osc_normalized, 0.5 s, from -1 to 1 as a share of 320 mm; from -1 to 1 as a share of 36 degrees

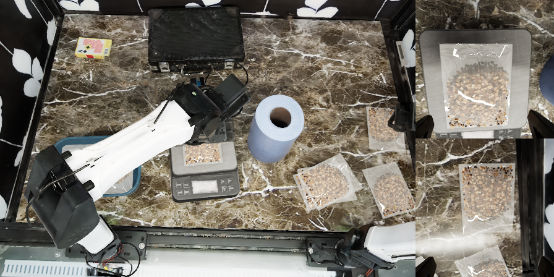R 305 -453 139, 22 -6 -97, -11 -99 3, 93. L 268 71 136, 25 2 -97, 14 -99 1, 94. Camera -1 53 821, 35 0 -94, 3 -100 1

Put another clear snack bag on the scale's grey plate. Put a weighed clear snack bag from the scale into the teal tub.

[-0.007, -0.006, -0.010, 0.013, 0.015, -0.001, -1.00, 0.004, -0.005, 0.001, -0.003, 0.000, 0.001, -1.00]
